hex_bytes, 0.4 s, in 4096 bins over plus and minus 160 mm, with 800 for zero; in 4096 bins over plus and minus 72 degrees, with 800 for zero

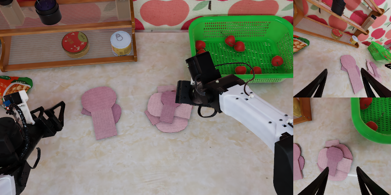R 131 757 418, -15 88 44, 98 19 -3, 65. L -281 718 354, 24 35 91, 88 -48 -4, 78. Camera 848, 0 88 48, 100 0 0

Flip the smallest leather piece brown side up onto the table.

79350C8877076538964F2614D447CB50F5BE5AB2C3
